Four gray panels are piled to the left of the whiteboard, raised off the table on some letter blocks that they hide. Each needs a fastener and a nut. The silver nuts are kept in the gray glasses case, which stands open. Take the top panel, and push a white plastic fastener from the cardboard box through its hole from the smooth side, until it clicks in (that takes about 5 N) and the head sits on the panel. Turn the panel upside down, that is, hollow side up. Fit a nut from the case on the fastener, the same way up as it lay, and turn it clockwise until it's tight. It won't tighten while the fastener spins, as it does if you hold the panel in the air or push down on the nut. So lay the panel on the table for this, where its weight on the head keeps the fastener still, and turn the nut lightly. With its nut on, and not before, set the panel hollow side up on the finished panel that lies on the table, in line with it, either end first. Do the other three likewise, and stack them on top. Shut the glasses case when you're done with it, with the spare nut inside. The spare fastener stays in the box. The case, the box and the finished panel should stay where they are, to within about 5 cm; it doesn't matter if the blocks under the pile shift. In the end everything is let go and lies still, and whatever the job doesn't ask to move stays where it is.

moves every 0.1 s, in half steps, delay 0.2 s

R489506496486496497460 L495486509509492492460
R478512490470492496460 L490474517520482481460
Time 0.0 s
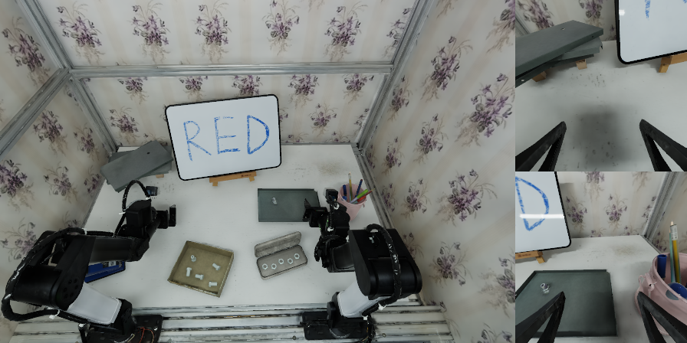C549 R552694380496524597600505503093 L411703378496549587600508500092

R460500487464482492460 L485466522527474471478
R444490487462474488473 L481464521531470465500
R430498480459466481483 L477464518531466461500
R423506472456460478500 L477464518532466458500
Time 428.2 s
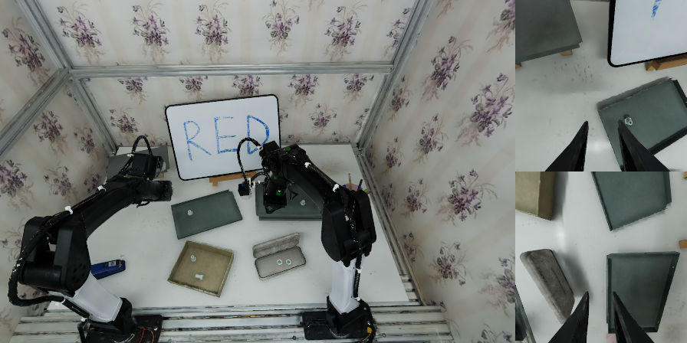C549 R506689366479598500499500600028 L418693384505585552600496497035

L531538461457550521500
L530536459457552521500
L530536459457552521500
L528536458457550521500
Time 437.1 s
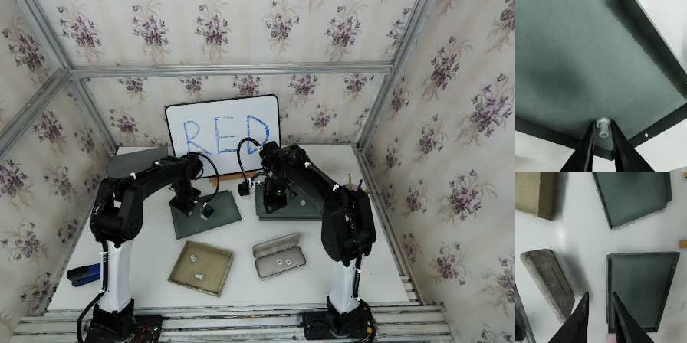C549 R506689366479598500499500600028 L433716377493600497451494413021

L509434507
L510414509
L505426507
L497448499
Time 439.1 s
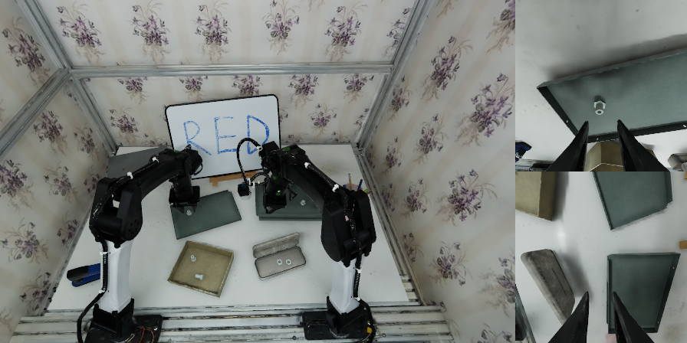C549 R506689366479598500498500600028 L435709375498600491599504514034

R426518501491488508500 L475450548539474499500
R422516501491488510500 L470450548539476499500
R409516502494486511500 L466448543540476498500
R424516496493488509500 L471448543537480499500
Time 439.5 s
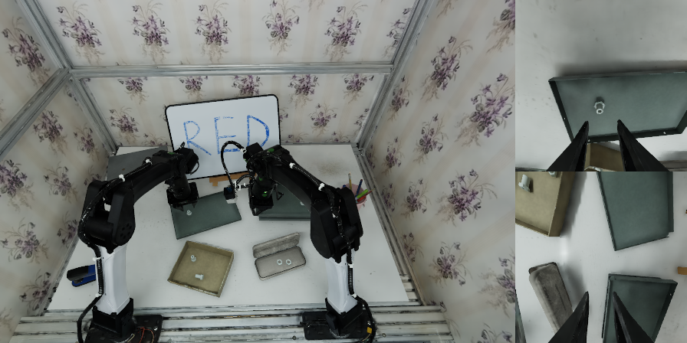C549 R493690365476597496488501599028 L435707377501600502594498534034

R423518494493488509500 L471446543539478501500
R420520497493488509500 L468446542539478501500
R408522498494488511500 L462446538541474500500
R426522495493490509500 L465446539537478499500
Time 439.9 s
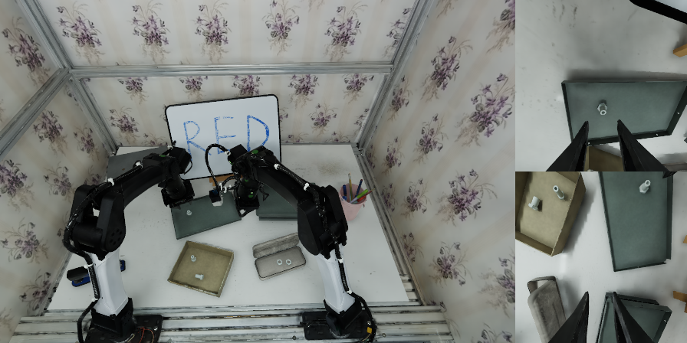C549 R481691364473596493479501598028 L432704379504599512591491540034

R427524492493490509500 L463444542539476499500
R422522496496490511500 L463442542541476500500
R406524499499488513500 L459442537543474499500
R424526496498490510500 L465442539539476501500
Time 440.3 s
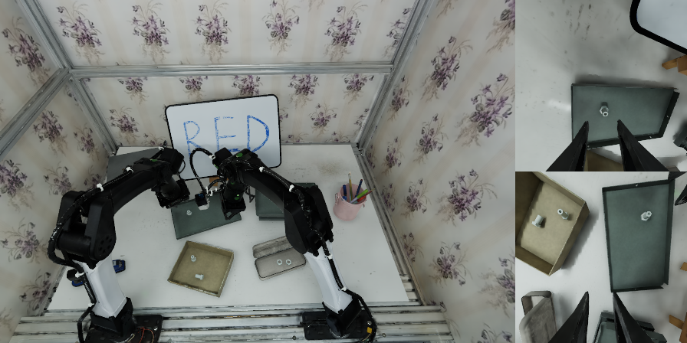C549 R470693363470595490472501596028 L429702380506597522587484546034

R437548490495490509500 L461436545543474499500
R447566492496492506500 L455434548548470499500
R454566498496494506500 L453438542543472499500
R468556503 L447428544549468498500
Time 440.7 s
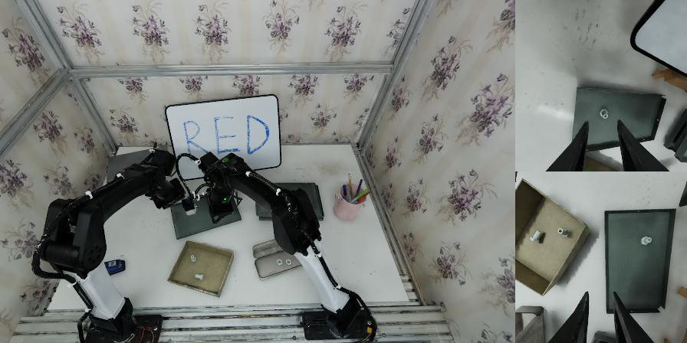C549 R460697360467594488465500594028 L426699380507594533583476550034

R478540501 L443422550556464498500
R486526502 L439420546559460496500
R488522503 L437412551563458495500
R490522502 L440410558566458491500
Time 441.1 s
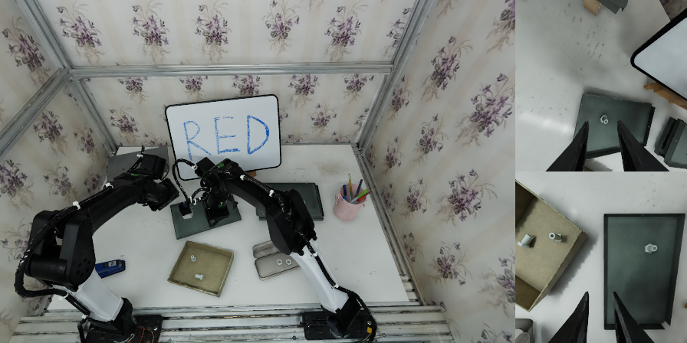C549 R456701360467593487463500593028 L421696381507588547576465555034

R492522501 L442410562568460491500
R496516500 L444420567566460487516
R498506501 L446426571567460484516
L445432574566460482509
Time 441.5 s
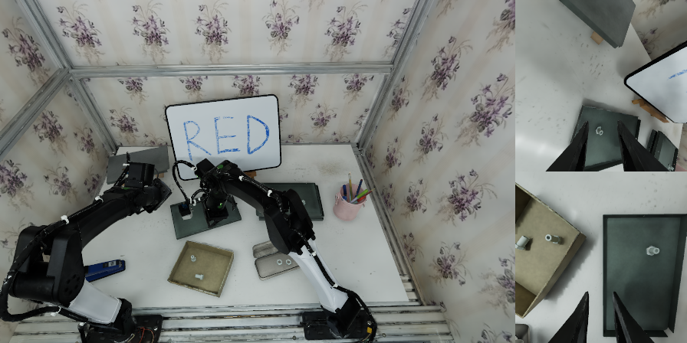C549 R455704360466593485463501593028 L415693384504577564565449556038

L444436572567460480500
L442440568567458480500
L441448566565458479500
L439450561564458477500
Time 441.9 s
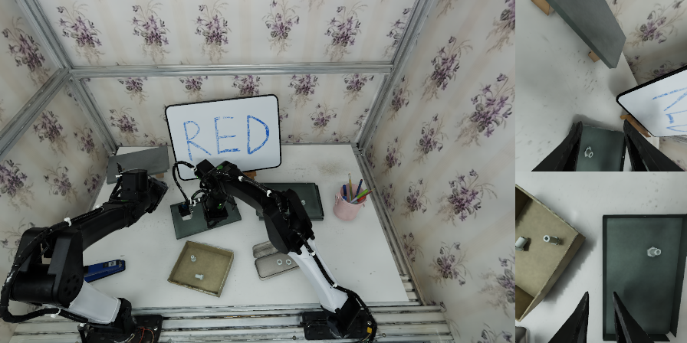C549 R455704360465593485463501593028 L410693389502562578552432553050

L436446558566458476500
L434442554568458475500
L434438550570458475500
L434436544570458475500
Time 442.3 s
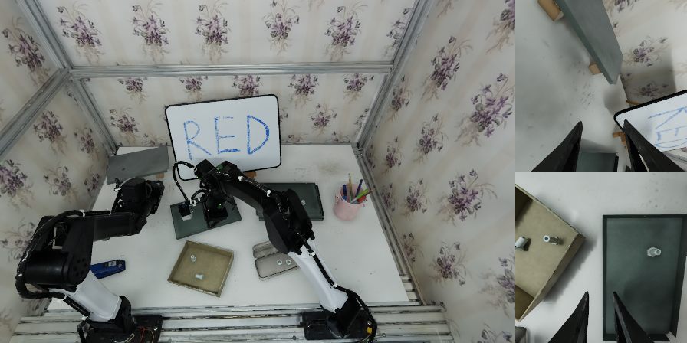C549 R455704360465593485463501593028 L405697394496548588536419546050

L433436537571458472500
L431440532571458472500
L429444526570460470500
L436450523559464475500
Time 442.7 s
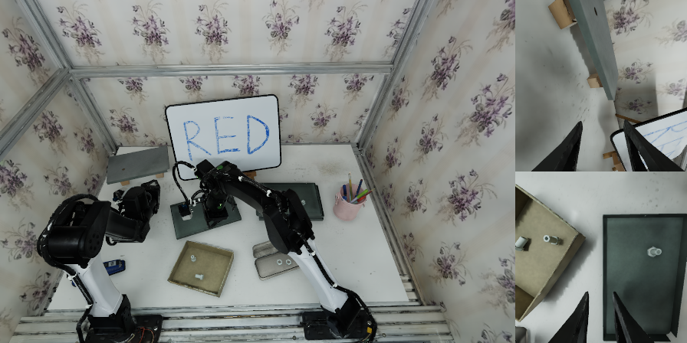C549 R455705360465593485463501593028 L399701398489531594520408533050

L446448521549470481500
L455446522540476487500
L460446524535478489500
L461454521529480492500
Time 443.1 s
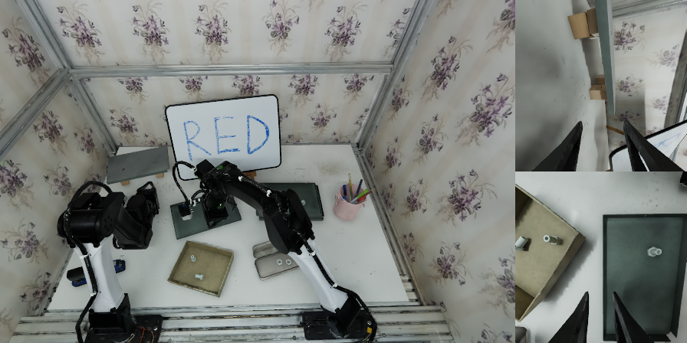C549 R455705360465593485463501593028 L394704400482520596507403521050

L462460518525480493500
L463466516524480494500
L463468516521480493500
L463468516521482493500
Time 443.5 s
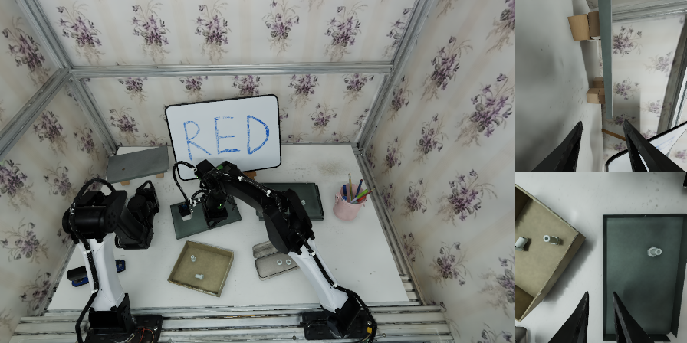C549 R455705360465593485463501593028 L393705402480516597503402517050

L465462515522482495500
L467460514521482498500
L471458513521484498500
L472456512521484498500
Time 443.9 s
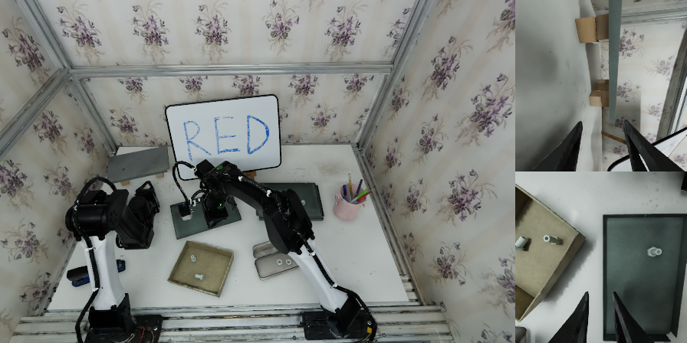C549 R455705360465593485463501593028 L392707402479516596500401517050

L472456510519484498500
L472458510519484498500
L475462508517486499500
L482474503513490499500
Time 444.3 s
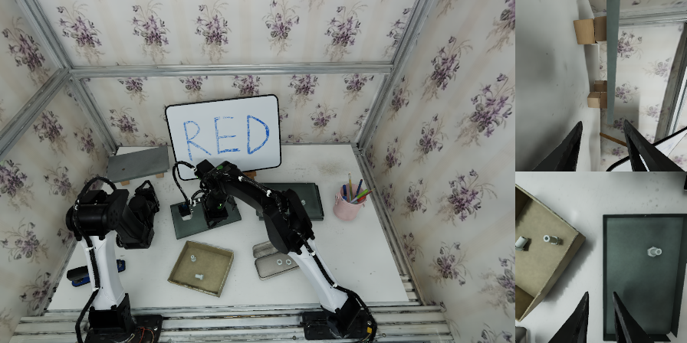C549 R455705360465593485463501593028 L391705403477514596499401514050

L489488500506494499500
L496498500
hold
hold
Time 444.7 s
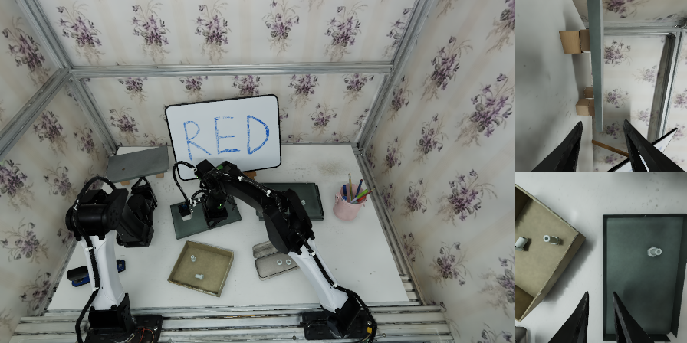C549 R455705360465593485463501593028 L388701404472507596498400507050

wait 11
R492516508505502502500
R487530514509502505500
R484530518509502507500
R481526517510500509500
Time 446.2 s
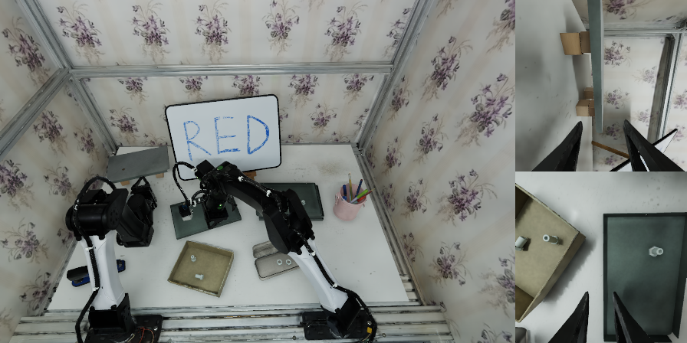C549 R455706360466593485464502593028 L388701404471508595498400507050

R482522514509500507500
R487522510507500506500
R487514510506500504500
R488512507
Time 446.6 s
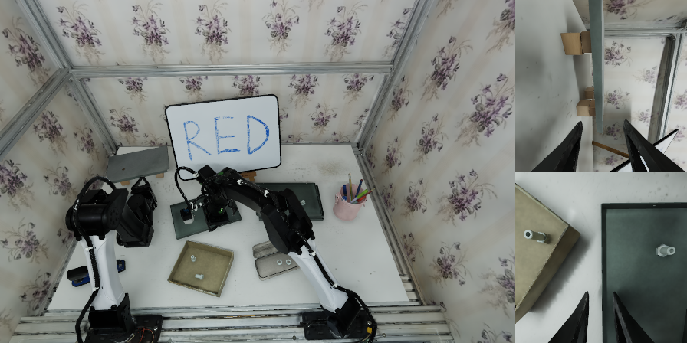C549 R455711361465593487464500593028 L388701404471508595498400508050

R491514504503500503500
R494520501
R496518500500500500500
R494516501
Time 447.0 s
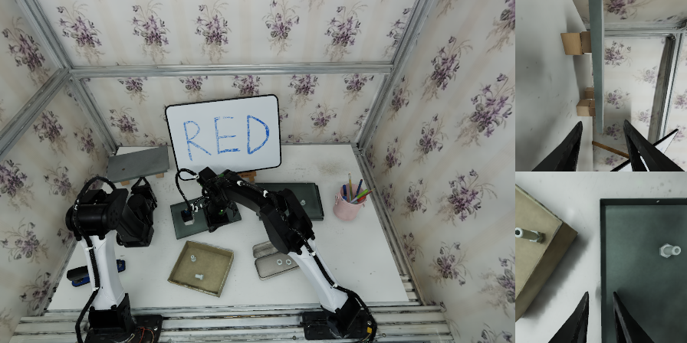C549 R455713361464593487464499593028 L388701404471508595498400508050

R493510503
R493510503
R492510501
R492510501
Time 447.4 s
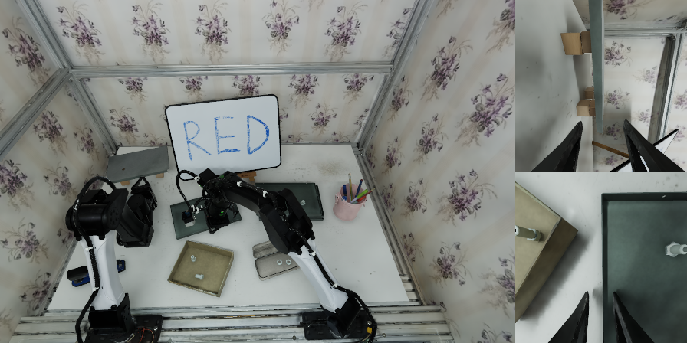C549 R455715361465593487464500593028 L388701404471508595498400508050

R493510503
R492510501
R494510501
R496510500
R497510499
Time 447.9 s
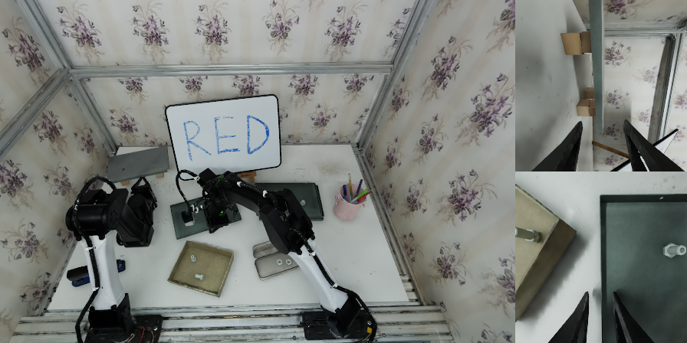C549 R455715361464593488464499593028 L388701404471508595498400508050

R500510500
R502510499
R502510499
R502510499
R502510499
R502508499
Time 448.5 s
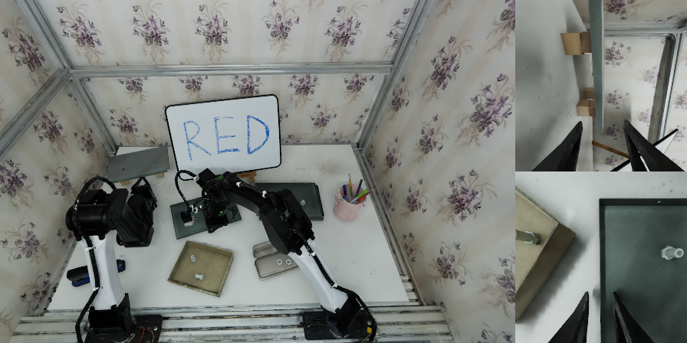C549 R454715361464592488464498593028 L388701404471508595498400508050

hold
hold
hold
R500498500500500500472
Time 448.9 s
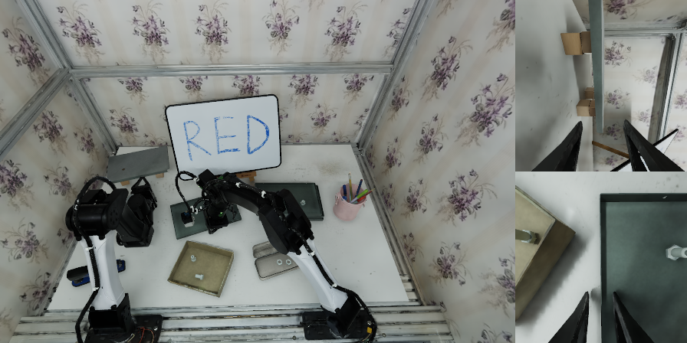C549 R454716361464593487464499593028 L388701404471508595498400508050

R500498500500500500472
R500498500500500500491
hold
hold
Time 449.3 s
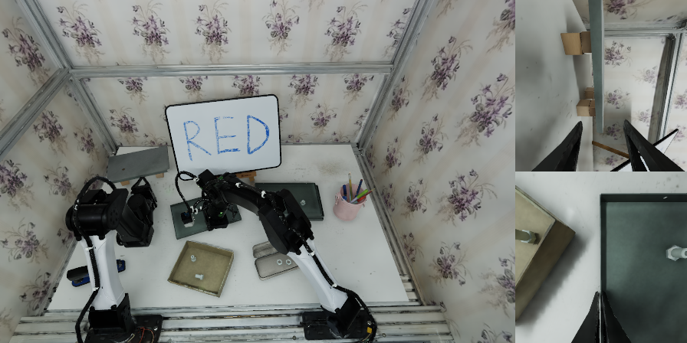C549 R454716361464593488464499593002 L388701404471508595498400508050

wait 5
R508474494496500495499
R516450487492500492499
R514424487493500494499
R509406492
R499396503
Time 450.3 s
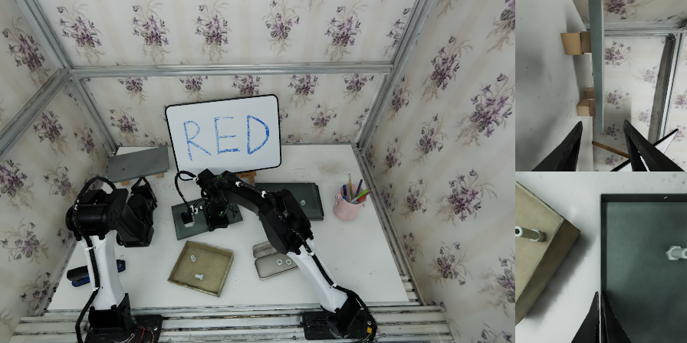C549 R455715360467593485464502593002 L388701404471508595498400508050

R496392506504498505499
R494400507507498506499
R499418503505498502499
R521434508504502500499
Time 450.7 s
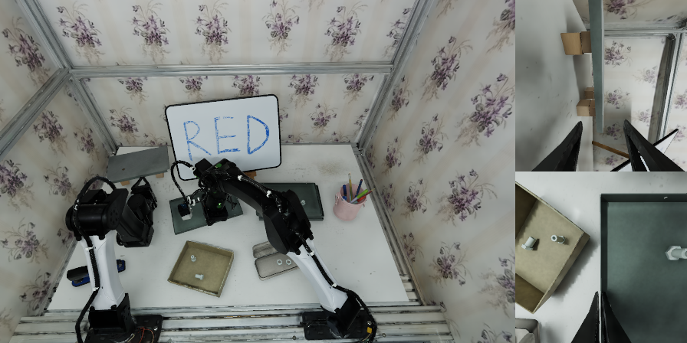C549 R456701359468593484465504594002 L388701404471508595498400508050

R541438519504504500499
R561444526506506499499
R577438539510510502499
R587432541513510505499
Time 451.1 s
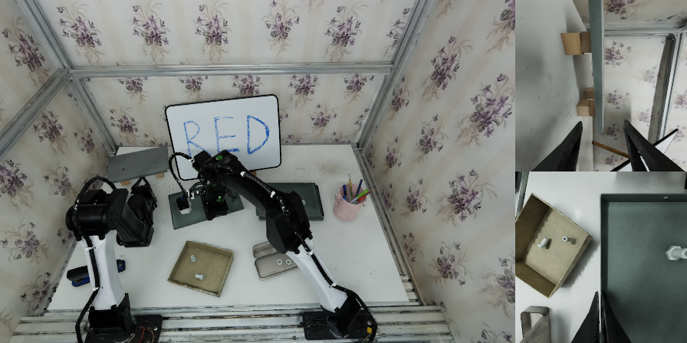C549 R457694359469594483465505594002 L388701404471508595498400508050

R560428529515504509499
R554426525518502512499
R559432525518500512499
R574442520515502509499
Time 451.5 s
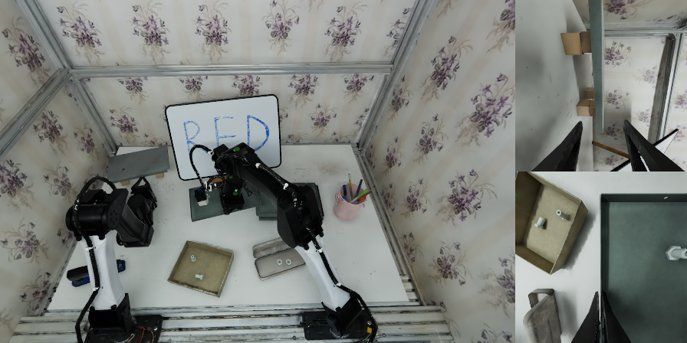C549 R472693365473595483475510596002 L388701404471508595498400508050

R553442523517500510499
R558446528518502512499
R561448526520502511499
R572452521517502510499
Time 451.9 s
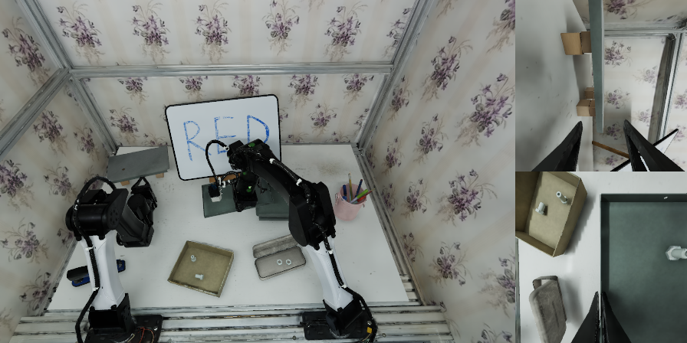C549 R483691367473595484480511597002 L388701404471508595498400508050

R553448521519500509499
R556450524522502510499
R561456522522502510499
R575460518519504509499
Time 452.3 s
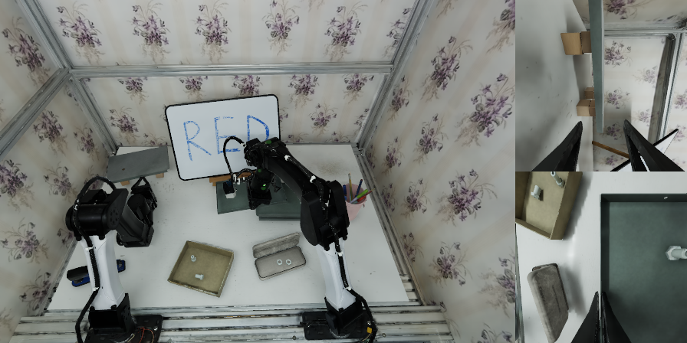C549 R492691368473595485484511598002 L388701404471508595498400508050

R554456520519500509499
R558460523521502508499
R561464520523502508499
R574468514522502506499
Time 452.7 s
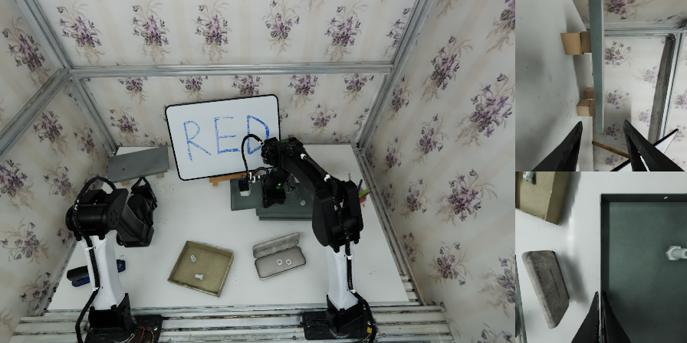C549 R505691370472595488490510599002 L388701404471508595498400508050

R555464516522500506499
R551470517522500506499
R543476514522500506499
R541482509522500506499
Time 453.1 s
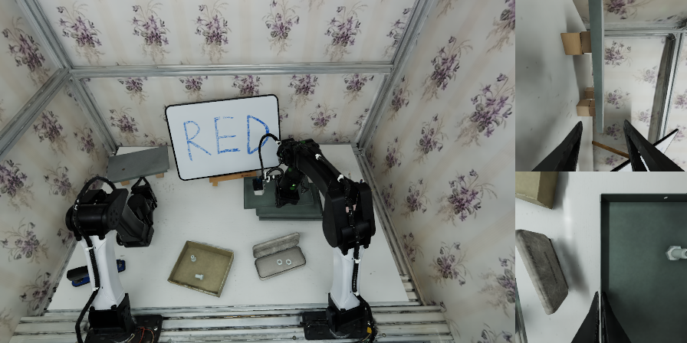C549 R516692371471595490495509600002 L388701404471508595498400508050

R537478510522500506499
R527470517522498506499
R513472516522496506499
R505478511519494505499
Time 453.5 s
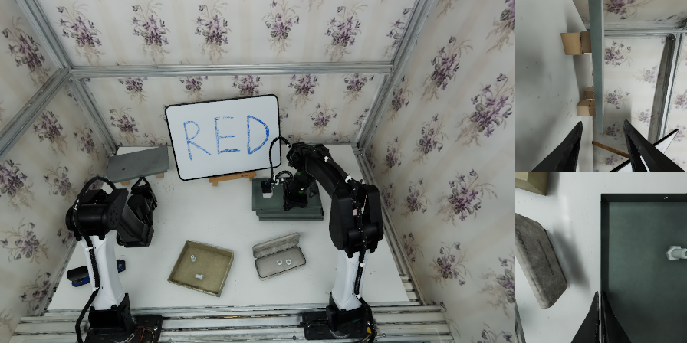C549 R522695370471595492498508600002 L388701404471508595498400508050

R504482505517494504499
R504480505515494504499
R505480507515496504499
R505480507515496504499
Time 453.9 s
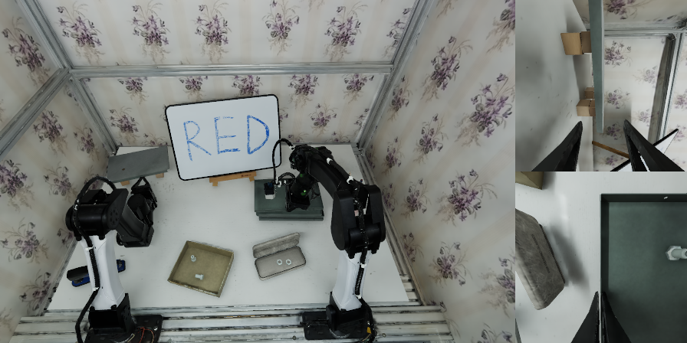C549 R524697370471595492498508600002 L388701404471508595498400508050

R505480507515496504499
R503476507515496504499
R503474507515496504499
R502474506512498503499
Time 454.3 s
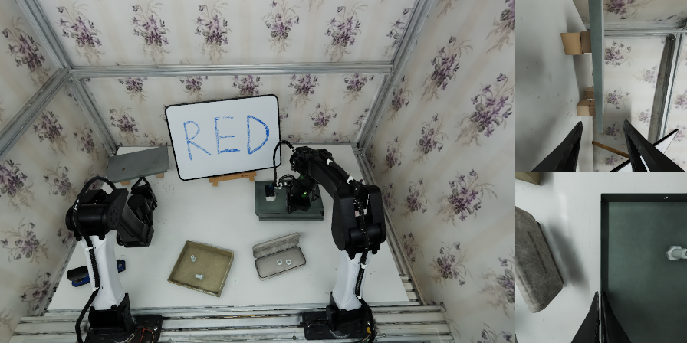C549 R524698370471595492498507600002 L388701404471508595498400508050

R502472506512498503499
R502472506512498503499
R501472506512498503499
R501474506512498503499
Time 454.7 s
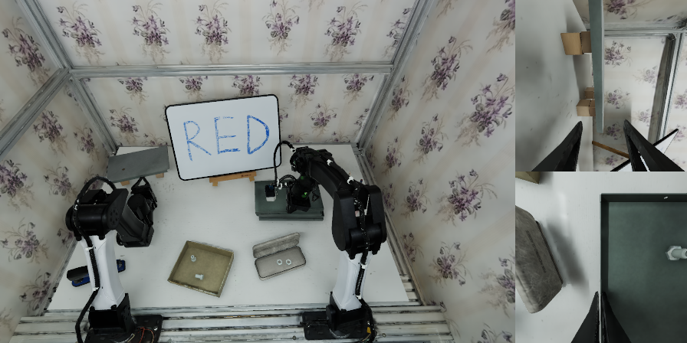C549 R524698370471595493497507600002 L388701404471508595498400508050

R499478507510498502499
R498488505507498501499
R500498504
R499502503
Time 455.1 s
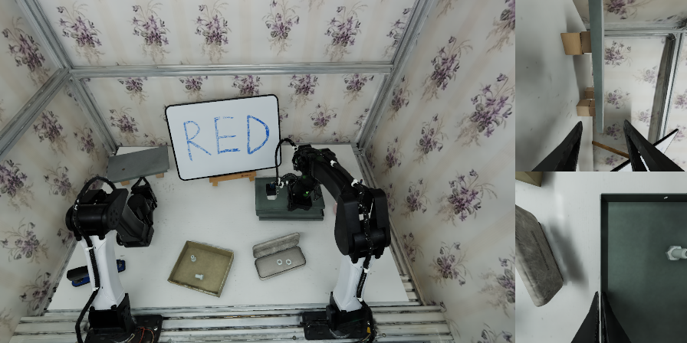C549 R525695370470595497497503600002 L388701404471508595498400508050

hold
hold
hold
hold
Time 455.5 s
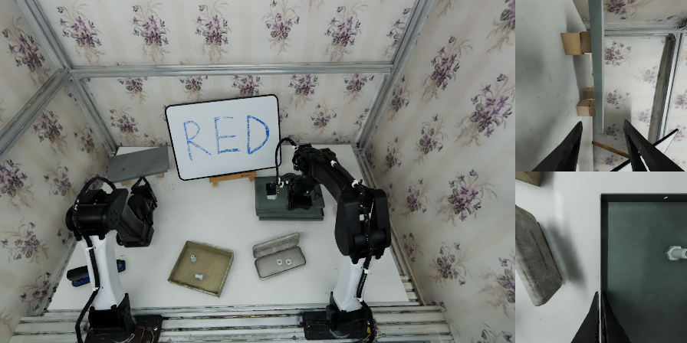C549 R525695370470595498496501600002 L388701404471508595498400508050

R500514500
R500522500
R500522500
R499522503
R498520505
